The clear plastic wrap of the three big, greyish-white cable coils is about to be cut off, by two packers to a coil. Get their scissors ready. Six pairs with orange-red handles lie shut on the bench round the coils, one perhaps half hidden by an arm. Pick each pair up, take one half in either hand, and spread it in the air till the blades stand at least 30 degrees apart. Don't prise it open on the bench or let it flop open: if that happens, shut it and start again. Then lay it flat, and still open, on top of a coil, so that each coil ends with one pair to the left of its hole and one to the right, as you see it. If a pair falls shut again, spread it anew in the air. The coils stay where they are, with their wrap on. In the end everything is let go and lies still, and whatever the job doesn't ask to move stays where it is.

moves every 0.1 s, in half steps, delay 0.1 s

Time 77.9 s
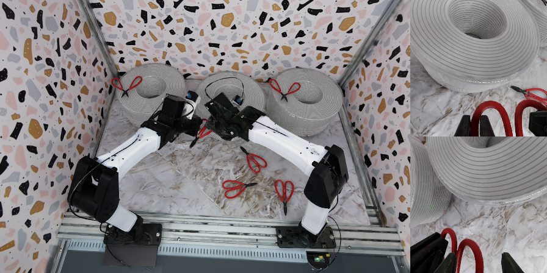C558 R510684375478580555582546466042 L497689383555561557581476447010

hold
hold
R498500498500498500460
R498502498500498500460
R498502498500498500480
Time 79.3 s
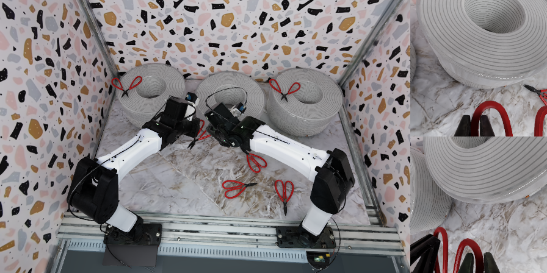C558 R512686372481575563574553460009 L493691383542565563589486456010

R520494472522544522492 L456472508520450520491
R514496481518536521492 L462476507517456515491
R509494491511522513492 L474480506513468507491
R508488495507514509492 L486482505510480501491
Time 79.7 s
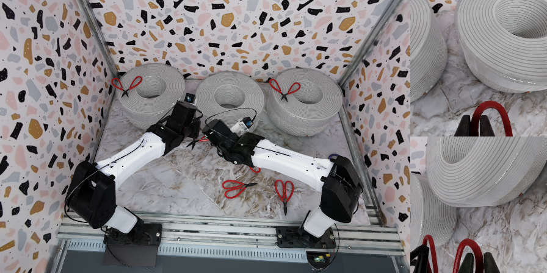C558 R513688367488567574560564452009 L487689383520564574596500473010

R508486497504508506492 L494482502508488497491
R508486499502504504492 L498484502506492498491
R508486499 L500486502506492498491
R508488499 L500486502506494498491
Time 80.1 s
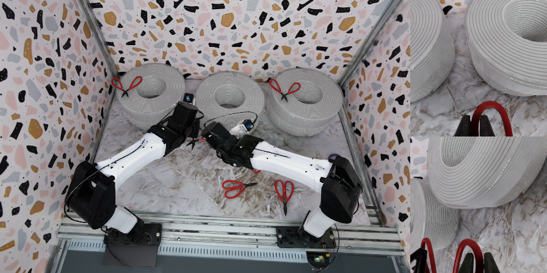C558 R514688367490565575558566451009 L486688384516563576597502477010

R506488498 L502488502506494498491
R506490498 L502488502
R504492498 L502492502
R500494498 L502494502
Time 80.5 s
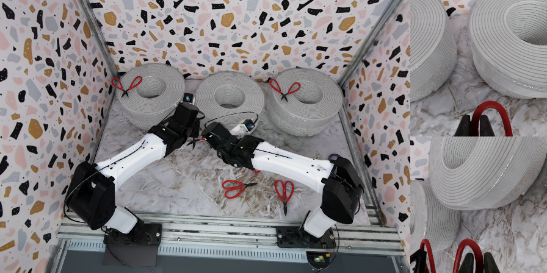C558 R514687367490564576557566452009 L486687384515562577598502480010

R498496498 L500496504
R496498498 L500498504
R496498498
R496498498
R496498498
R496498498
R496498498
R496498498
R496498500
hold
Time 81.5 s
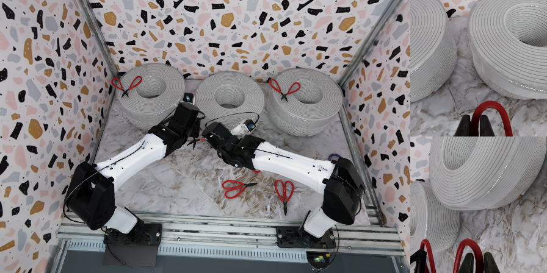C558 R515686367490564576557566451009 L486687384515561578598502480010

hold
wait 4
R498498500500498500534
R498498500500498500534
R500500500502500498525 L500504498
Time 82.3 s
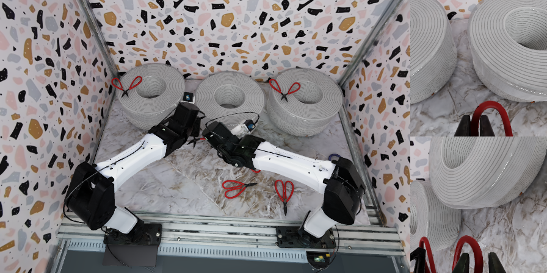C558 R514686366488565575555567451029 L487685385515559579598501481010

R506496504504502496500 L493518489490502505491
R508496505506504496500 L491522487489502507491
R508496505506504496500 L493522487489502507491
R510494503506504496500 L495518486491504507491
